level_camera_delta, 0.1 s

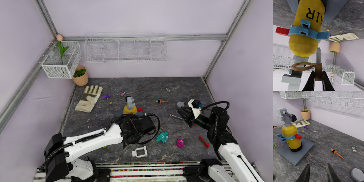R 247 638 387, -69 24 68, 70 0 71, 31. L -58 652 354, -25 55 80, -90 18 -41, 11. Camera 878, 0 77 63, 100 0 0

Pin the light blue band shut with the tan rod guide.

R500500500500500500501 L528504512503512519489
